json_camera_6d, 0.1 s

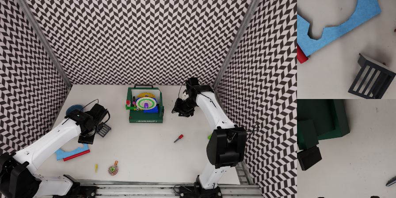R 155 77 834, -37 44 82, 89 43 17, 40. L -311 177 782, -34 35 87, 10 -91 40, 67. Camera 870, 0 -64 -77
{"right": {"position": [0.155, 0.077, 0.834], "rotation": [0.275, -0.787, 0.553, 0.888, 0.428, 0.167], "gripper": 0.040}, "left": {"position": [-0.311, 0.177, 0.782], "rotation": [-0.933, -0.226, -0.279, 0.101, -0.911, 0.400], "gripper": 0.067}}

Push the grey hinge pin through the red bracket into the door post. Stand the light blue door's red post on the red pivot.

{"right": {"position": [0.177, 0.107, 0.842], "rotation": [0.453, -0.646, 0.615, 0.845, 0.531, -0.065], "gripper": 0.041}, "left": {"position": [-0.342, 0.196, 0.759], "rotation": [-0.962, -0.088, -0.258, -0.052, -0.870, 0.491], "gripper": 0.067}}
